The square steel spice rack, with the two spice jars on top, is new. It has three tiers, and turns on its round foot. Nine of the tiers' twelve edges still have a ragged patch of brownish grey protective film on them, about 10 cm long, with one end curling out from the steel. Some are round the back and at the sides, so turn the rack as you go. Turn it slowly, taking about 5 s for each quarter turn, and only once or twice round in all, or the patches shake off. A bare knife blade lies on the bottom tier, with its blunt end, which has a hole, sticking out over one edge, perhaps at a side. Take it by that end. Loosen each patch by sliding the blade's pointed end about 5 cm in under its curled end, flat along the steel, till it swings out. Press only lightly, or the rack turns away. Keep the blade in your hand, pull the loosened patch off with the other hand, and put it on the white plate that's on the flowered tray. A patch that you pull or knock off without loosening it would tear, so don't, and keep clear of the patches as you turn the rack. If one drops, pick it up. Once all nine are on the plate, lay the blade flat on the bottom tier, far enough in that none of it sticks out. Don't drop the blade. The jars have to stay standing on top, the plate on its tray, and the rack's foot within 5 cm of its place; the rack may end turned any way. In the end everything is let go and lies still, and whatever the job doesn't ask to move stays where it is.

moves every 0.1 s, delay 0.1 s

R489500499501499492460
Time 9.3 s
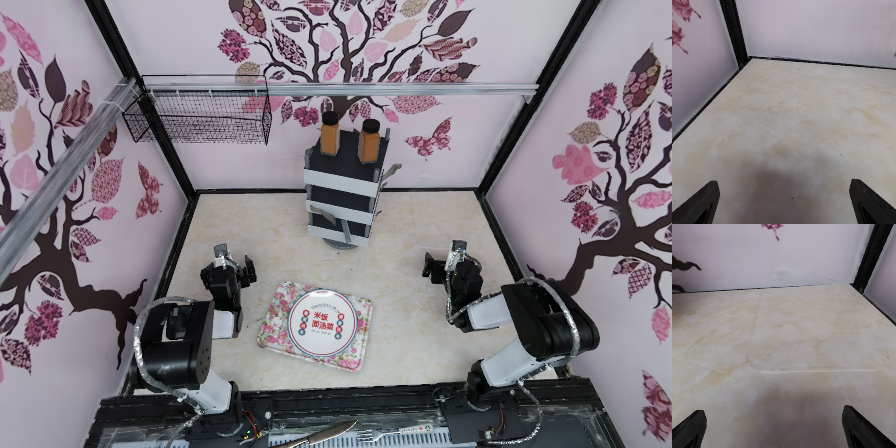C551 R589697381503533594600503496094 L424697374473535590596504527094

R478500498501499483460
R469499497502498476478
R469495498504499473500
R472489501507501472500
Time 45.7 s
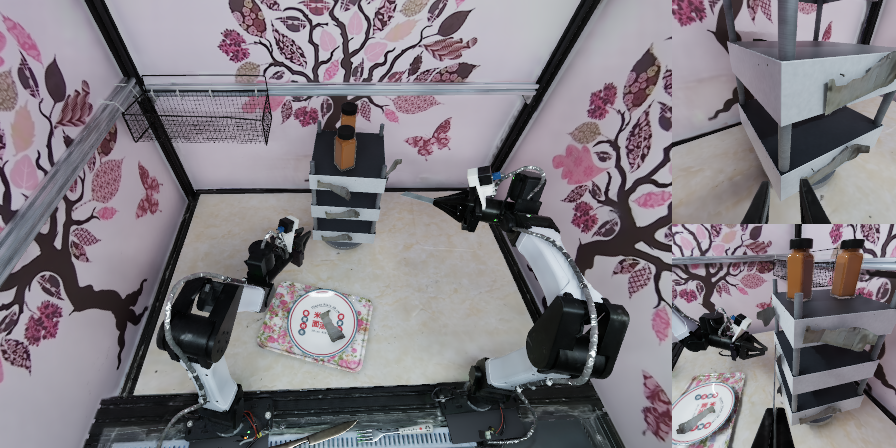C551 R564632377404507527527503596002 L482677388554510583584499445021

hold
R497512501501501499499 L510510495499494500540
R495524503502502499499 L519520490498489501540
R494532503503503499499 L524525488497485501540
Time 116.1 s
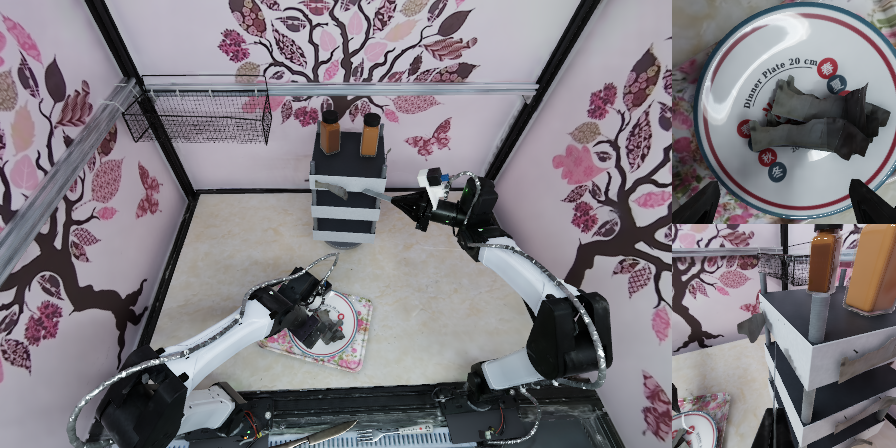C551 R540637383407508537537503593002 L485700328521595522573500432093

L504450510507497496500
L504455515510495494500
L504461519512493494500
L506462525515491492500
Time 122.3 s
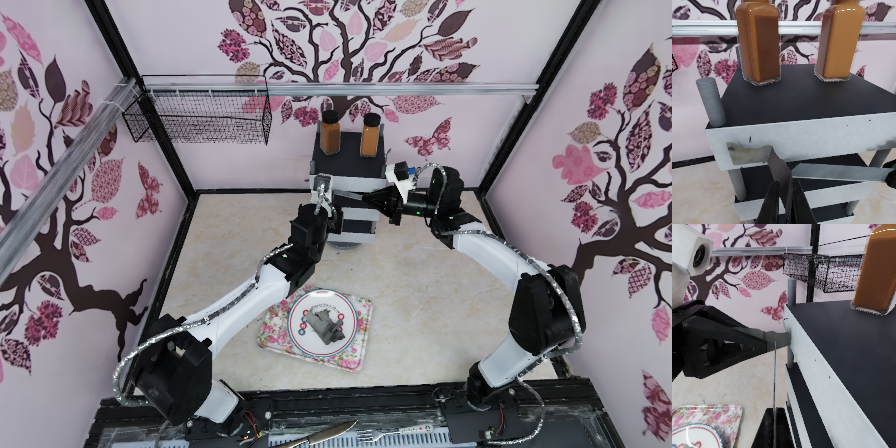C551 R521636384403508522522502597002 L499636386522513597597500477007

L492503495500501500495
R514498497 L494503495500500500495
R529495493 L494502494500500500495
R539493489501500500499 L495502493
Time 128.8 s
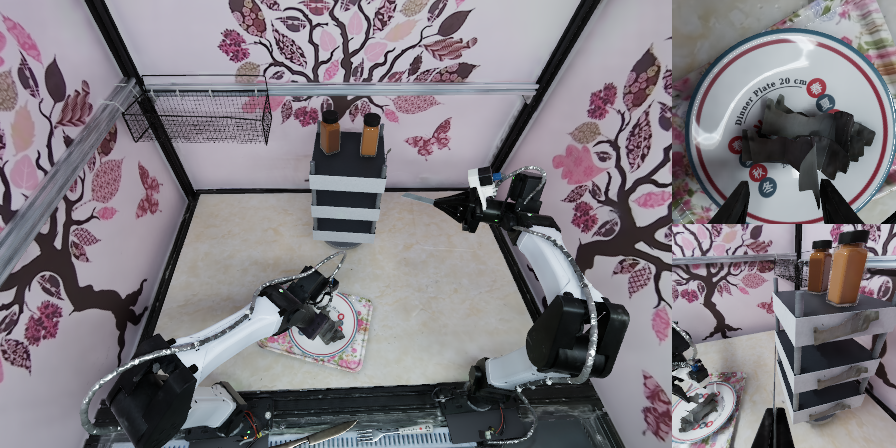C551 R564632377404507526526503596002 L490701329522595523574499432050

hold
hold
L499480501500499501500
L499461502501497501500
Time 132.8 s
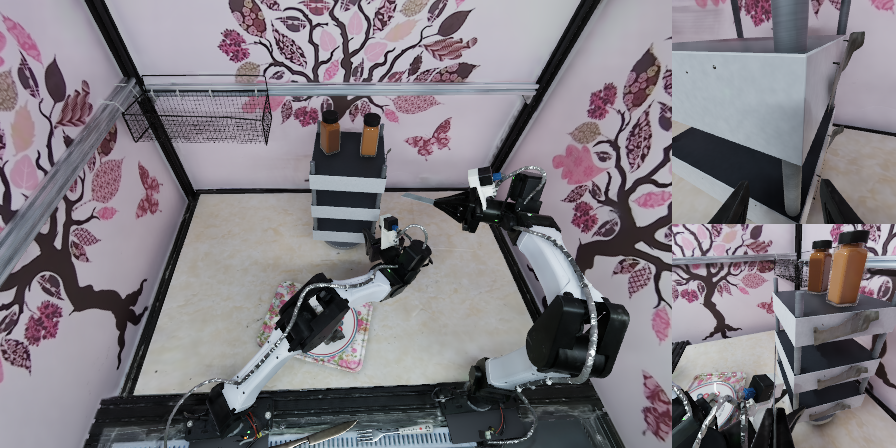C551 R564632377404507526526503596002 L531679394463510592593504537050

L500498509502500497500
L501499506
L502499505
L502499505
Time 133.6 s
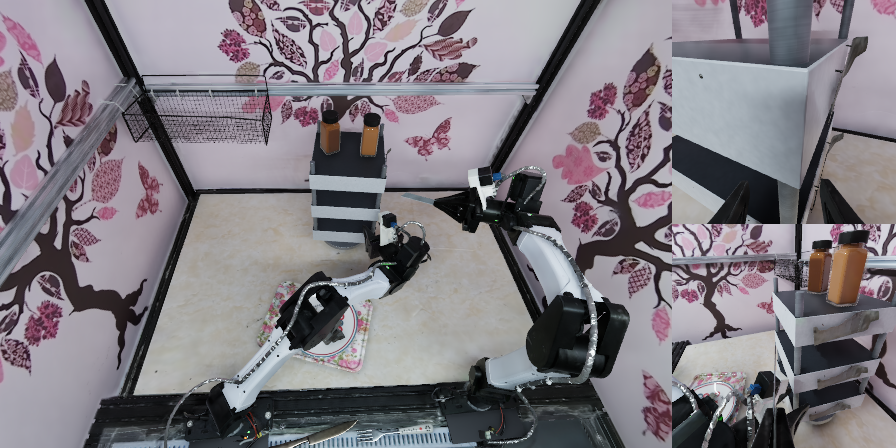C551 R564632377404507526526503596002 L531679396463509592593502537050

hold
hold
hold
L501496499500500500470
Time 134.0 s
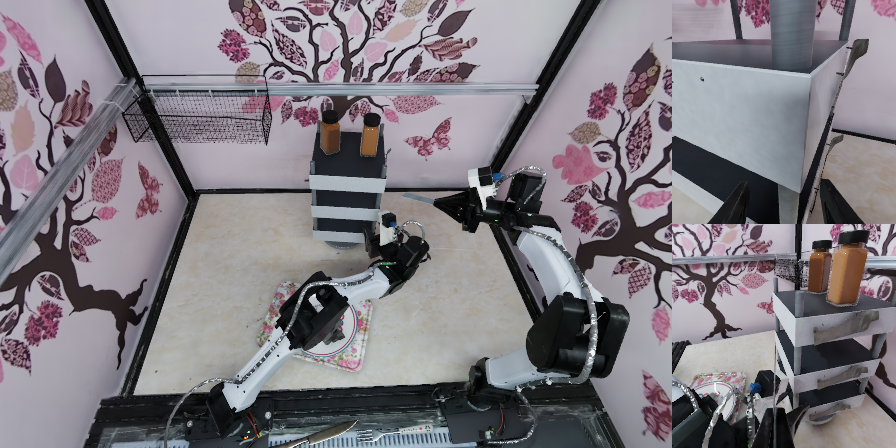C551 R564632377404507526526503596002 L531679396463509592593501537050

L501491498501500499470
L499490498501500499484
L498490497
L497490496501502499500
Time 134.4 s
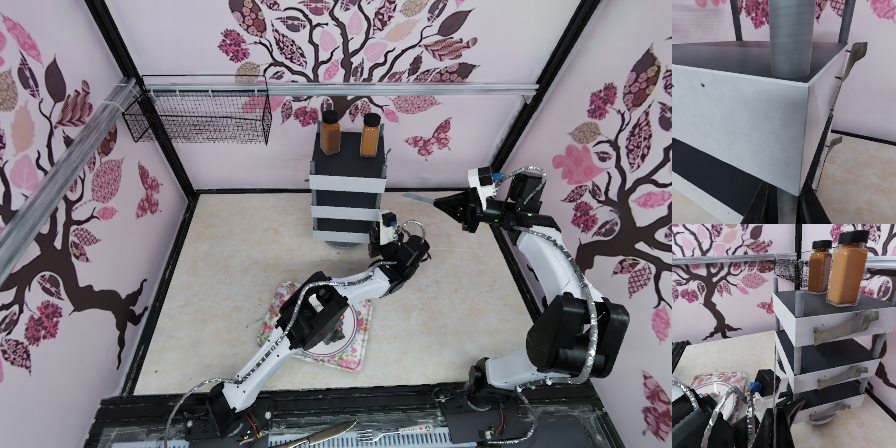C551 R564632377404507526526503596002 L531678396463509592593500537021

L496490495501503499500
L494489493501504499500
L492482492502505497500
L490475491503506496500
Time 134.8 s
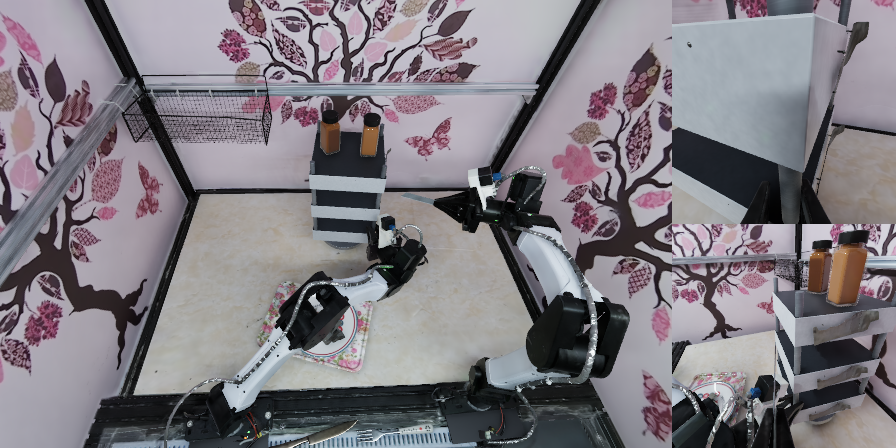C551 R564632377404507526526503596002 L530682396466510593594503534021

L488474491504507496500
L486474491504507496500
L485475491504508496500
L484475491504508496500
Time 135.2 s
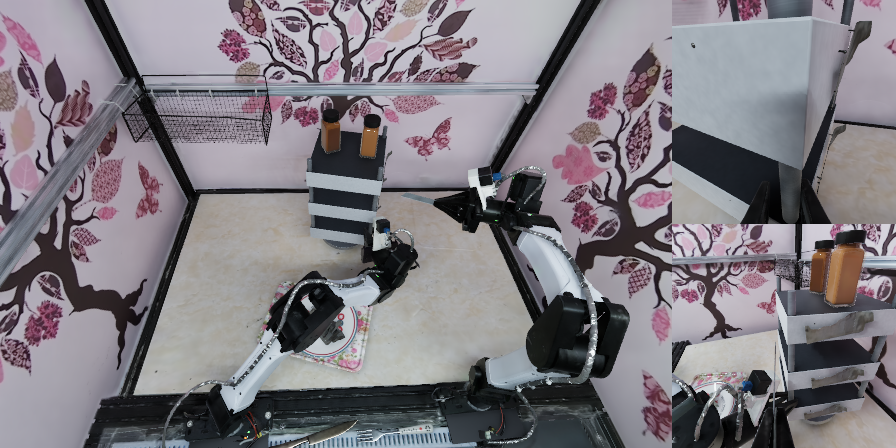C551 R564632377404507526526503596002 L528682393474511596596503526021

L484475492504508496500
L483475493504508496500
L483475493505508496500
L482475493505508496500
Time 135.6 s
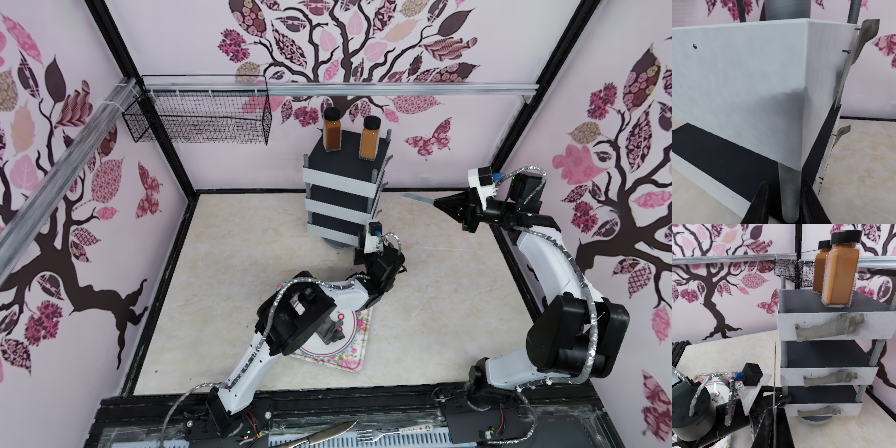C551 R564632377404507526526503596002 L524682391483511598599504516021

L482475494505507495500
L481476495504507495500
L481476495504508495500
L480476496505508496500
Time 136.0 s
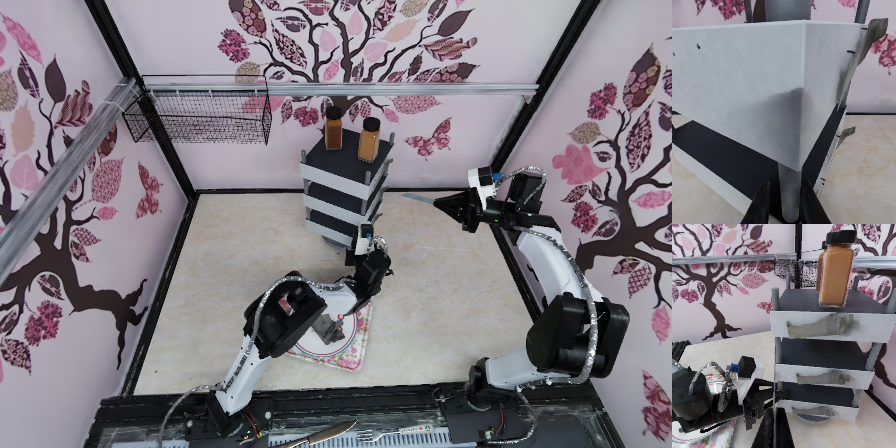C551 R564632377404507526526503596002 L520682390493512599600503507021

L479476497505508496500
L480476498505507496500
L479477498505507495500
L478477499505507495500
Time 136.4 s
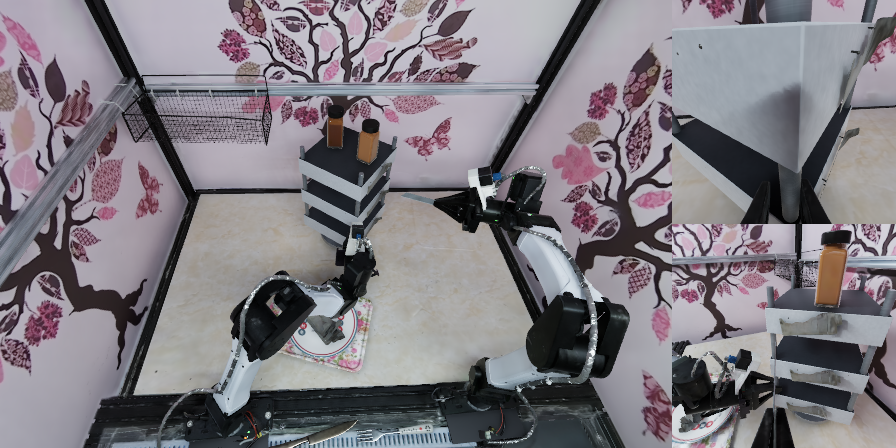C551 R564632377404507526526503596002 L516682389503513599600503497021

L477477499505507495500
L477477500505507496500
L477478500505507496500
L478478501505507496500
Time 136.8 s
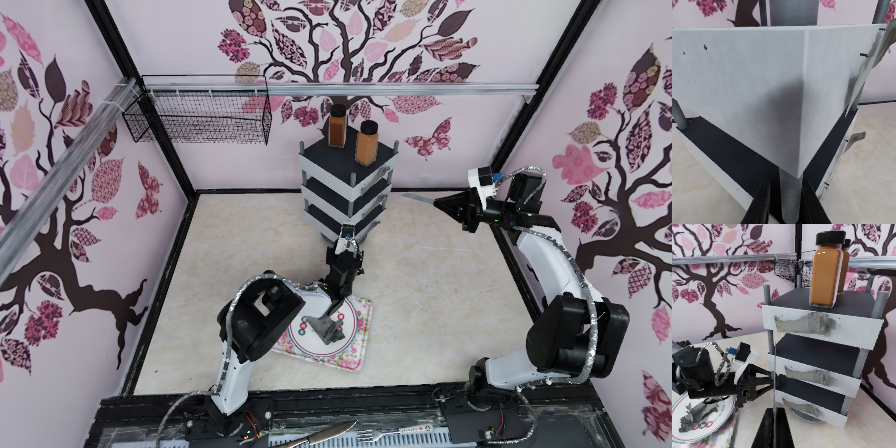C551 R564632377404507526526503596002 L512681389512513598599502488021

L478479501505507496500
L479479501505508497500
L480480501505508497500
L480480501505508497500
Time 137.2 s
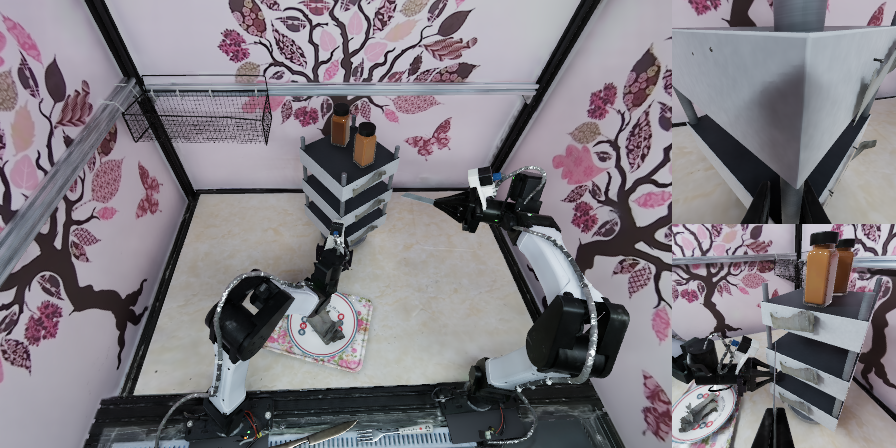C551 R564632377404507526526503596002 L507681390521513597598501479021

L481481501505508497500
L482482501504509497500
L483484501504509498500
L484486502504509498500
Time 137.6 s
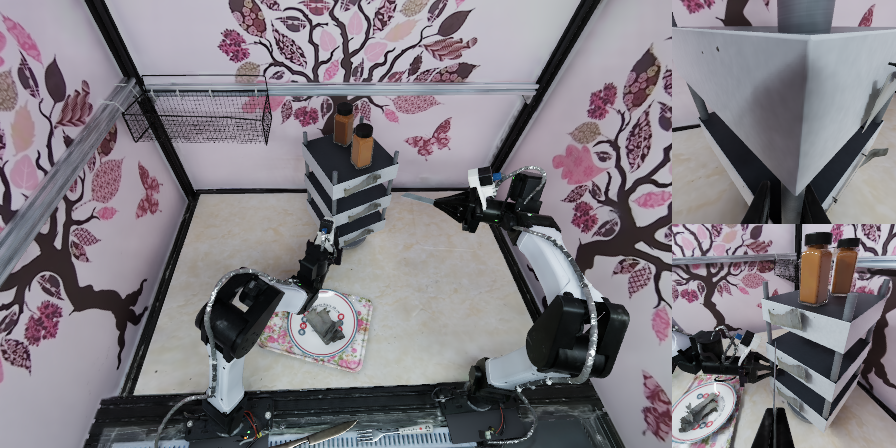C551 R564632377404507526526503596002 L502681392529513595596500471021

L485488502503509498500
L485491502503509499500
L486493502502509499500
L486494502502509499500
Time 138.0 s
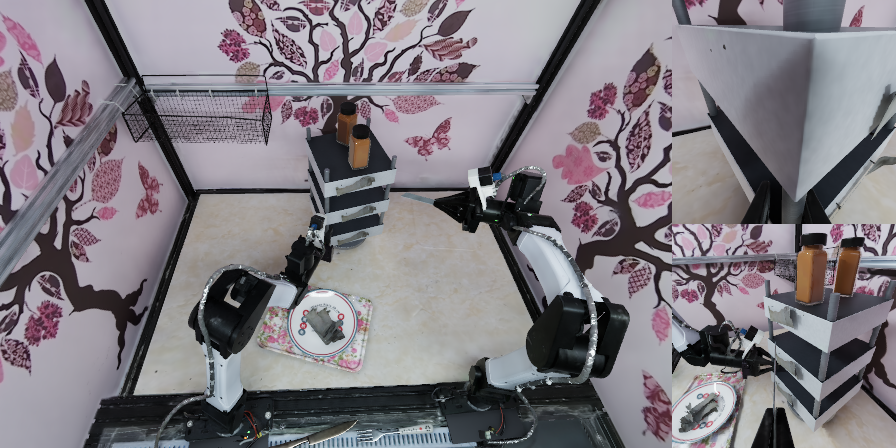C551 R564632377404507526526503596002 L497681395538514592593499462021

L487495503502510499500
L488495504502510499500
L488496506502509499500
L489496507502509499500
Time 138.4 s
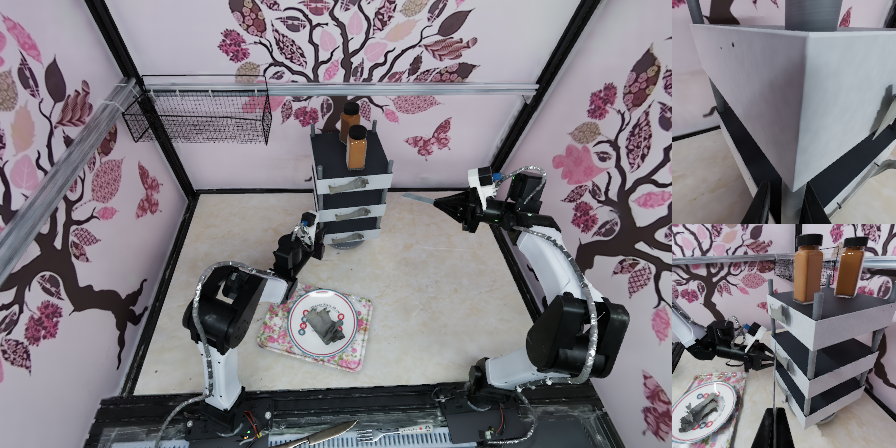C551 R564632377404507526526503596002 L493681397546513588589498454021

L490495508501508499500
L491495507501507499500
L492495507501506499500
L493493506502505499500
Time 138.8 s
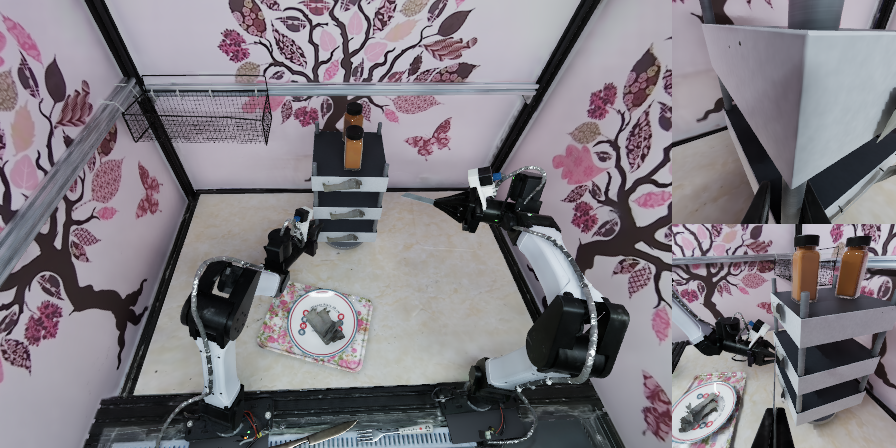C551 R564632377404507526526503596002 L491681400553513584584497446021

L494492505502504499500
L494488504503502499500
L494483504504501499500
L497480497505498499500
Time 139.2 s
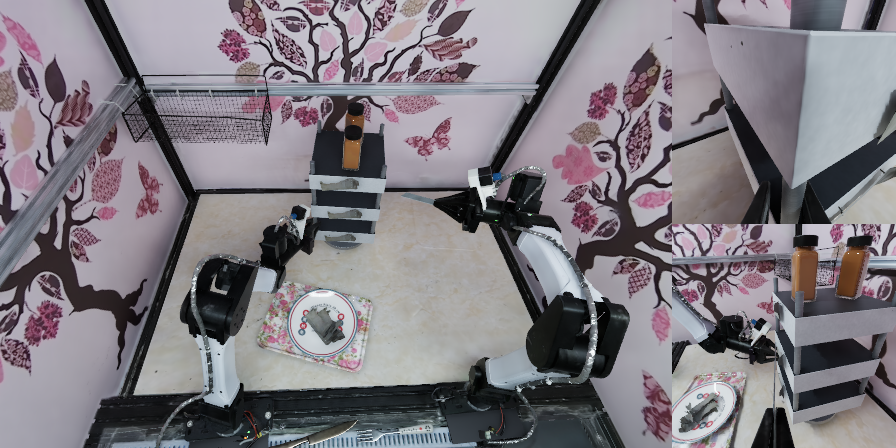C551 R564632377404507526527503596002 L490681401557513581582497442021

L499477491506495499500
L494477482506495499500
L488478476506496499500
L490478480506497499500
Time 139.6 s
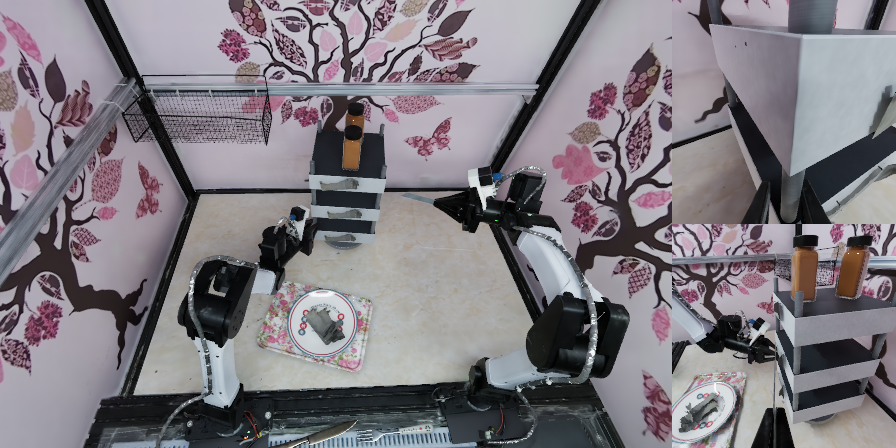C551 R564632377404507526527503596002 L488681399556513582583497444021

L492481482505499499500
L491485484504499499500
L490487483503499499500
L491486485504499499500
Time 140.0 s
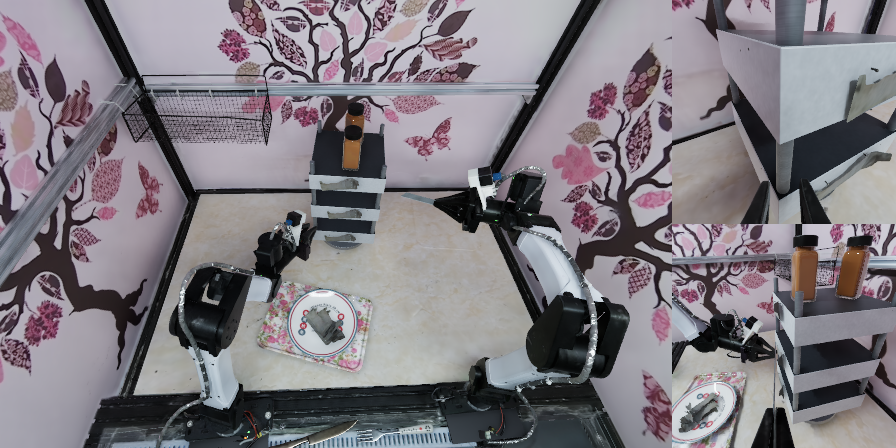C551 R564632377404507526527503596002 L486680394555513583584497445021

L493485486504500499500
L494486486504500499500
L494486486504500499500
L495487485504501499500
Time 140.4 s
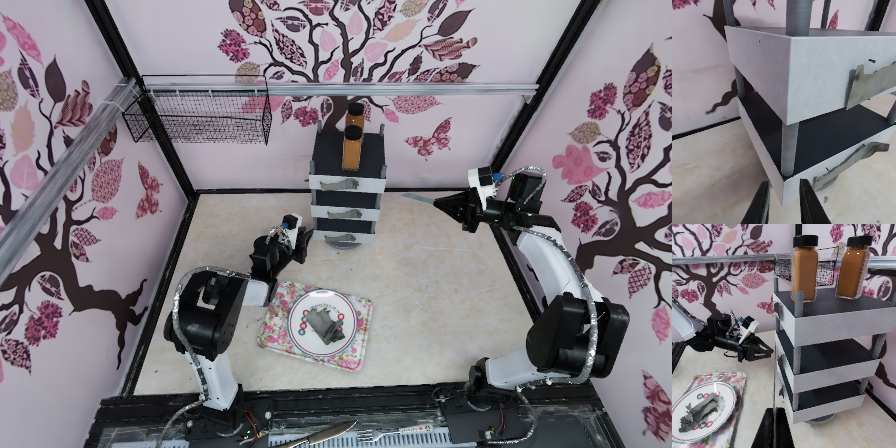C551 R564632377404507526527503596002 L483681392553514583584497446021

L497486487505501499500
L498485490505501499500
L500484492505501499500
L500484493505501499500
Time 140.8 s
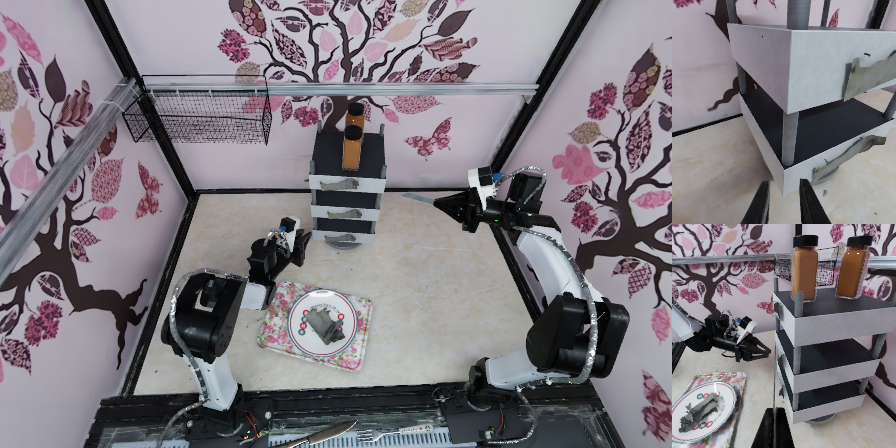C551 R564632377404507526527503596002 L482681390553514583585497447021

L500485493504501499500
L500484493504501499500
L500486494504501499500
L500492496
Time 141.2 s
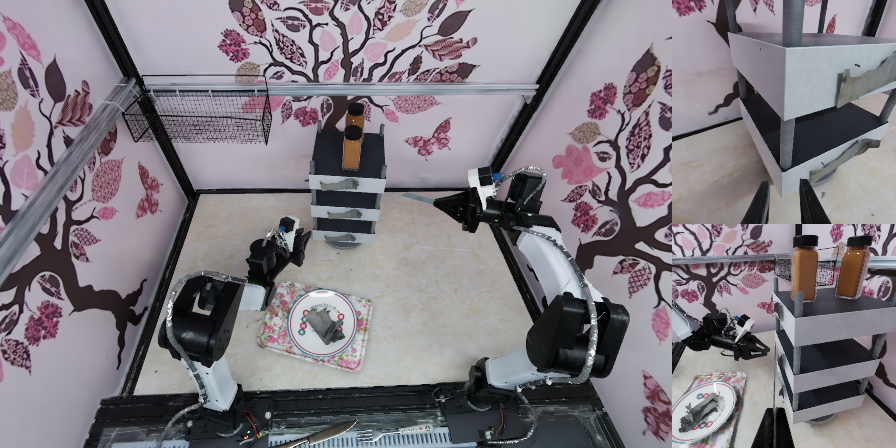C551 R564632377404507526527503596002 L482678389554512584584498446021

hold
L500503499
L500502500
hold
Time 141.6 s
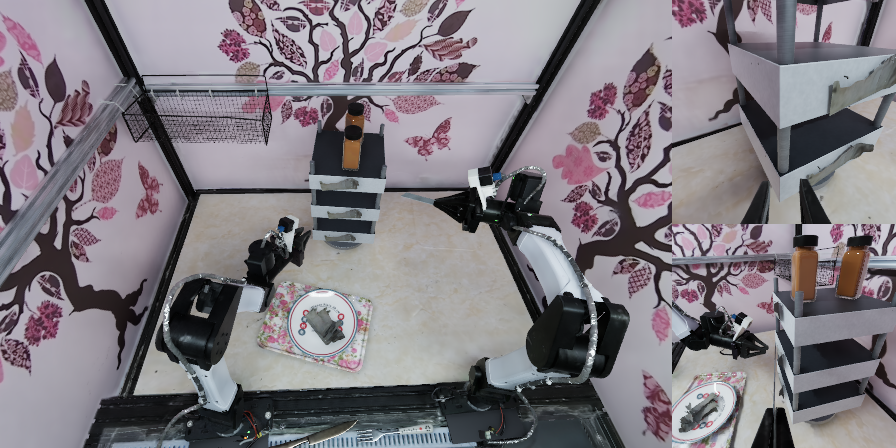C551 R564632377404507526527503596002 L482677388554510583584499446021

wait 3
L500502500
hold
hold
R497514502502502500499 L510511496499495500540
R495528503503503499499 L520520491498490501540
R494538503503504499499 L527527488497486501540
R493537504503504499499 L524524491498486500534
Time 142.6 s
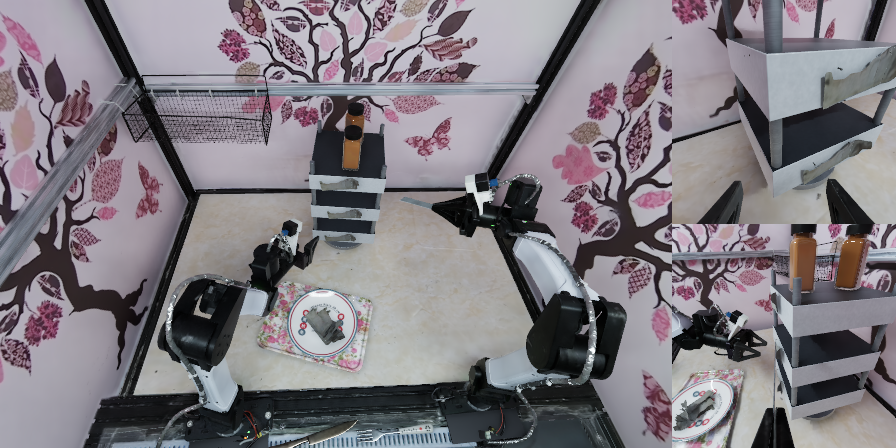C551 R564639377404507528528504596002 L486679386552511585586499448065

R491535504504503499499 L510518497498486500524
R491538504504503500499 L503511500499487499508
R493531505503503500499 L499507501500489498500
R493534505502503500499 L504510498499491499500
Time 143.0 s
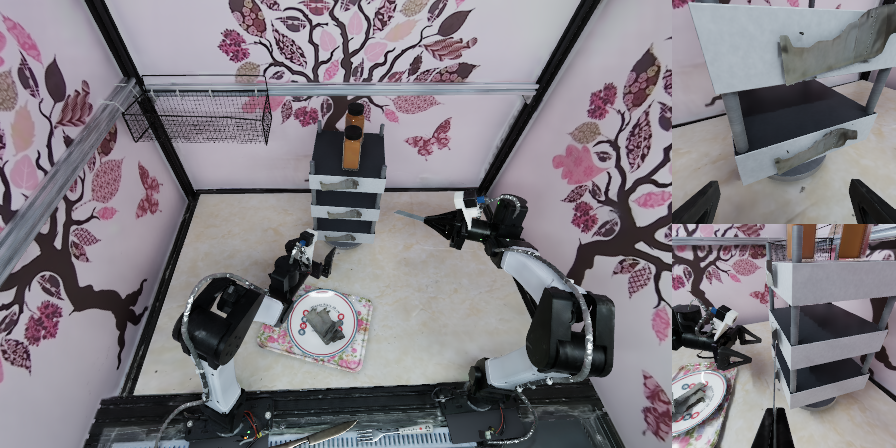C551 R562652378405507531531503595002 L493684383544513589590501456093

R492534504502503500499 L508514496498492499500
R491541502502503500499 L510515495498492499500
R493533502501503500499 L507513496498493499500
R493532502502504500499 L507512496498493499500
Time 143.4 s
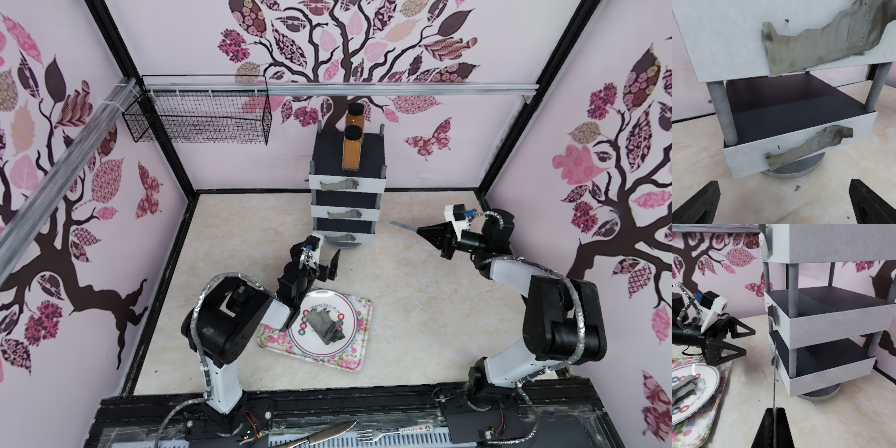C551 R561664378406508533533504594002 L496686381539513591592501460093

R492532501503504499499 L507511496499492499500
R491541499502503500499 L510513495499492499500
R492532500501503500499 L508512497499493499500
R493531500502503500499 L507510498499493499500
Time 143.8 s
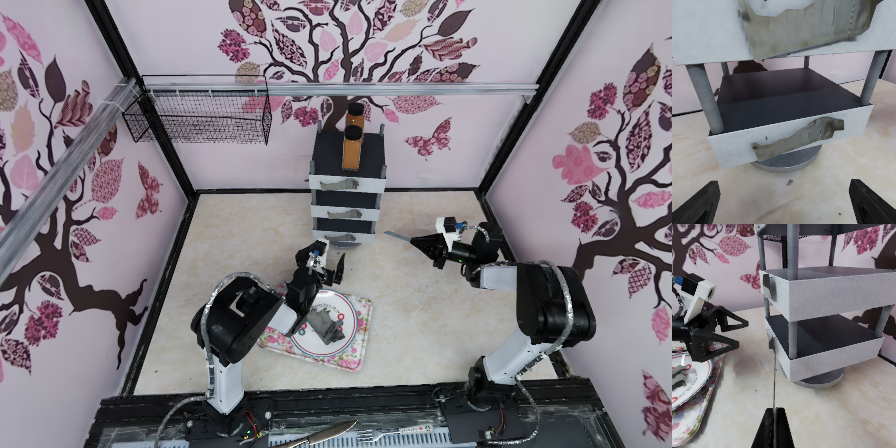C551 R559676378407508535535505593002 L499689379535514593593501464093

R492530500504504500499 L508508498499492498500
R491537499502504500499 L511508497500493498500
R492531498501503500499 L510506498500494498500
R486515502503502500499 L508504500500494498500
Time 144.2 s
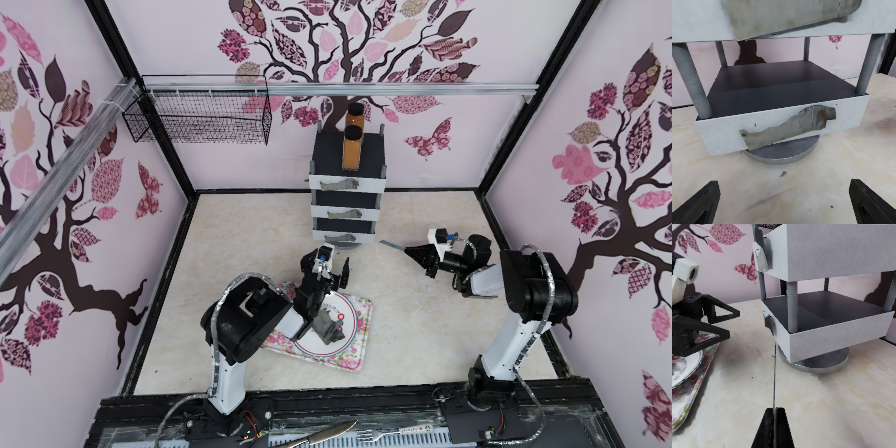C551 R557688378408509537538506592002 L502692377531515594595502468093

R482503504505502500499 L507501501501494498500
R479501504504502500499 L508501501501494497500
R482501505502502500499 L507503500500495498500
R487501506 L506503500500495498500
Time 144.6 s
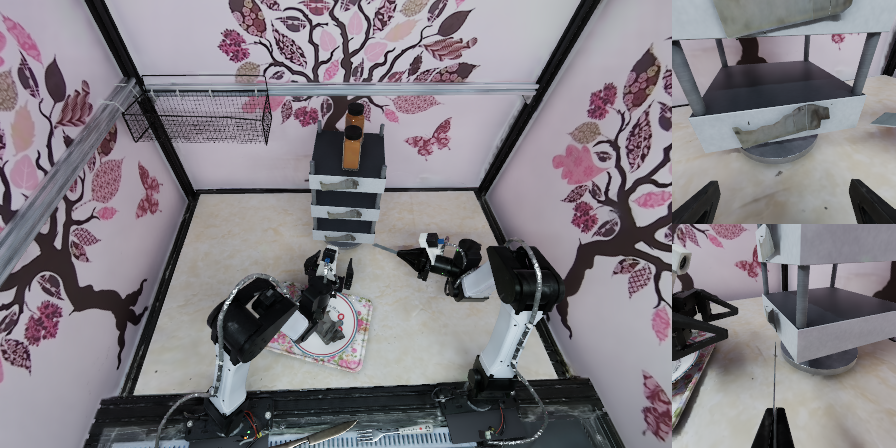C551 R551691378407508537537504593002 L504692376528514595596502472093

R489500506 L505502501500496498500
R490501506 L505503501500496498500
R490502505 L505504501500497498500
R490502504 L506504501500497498500
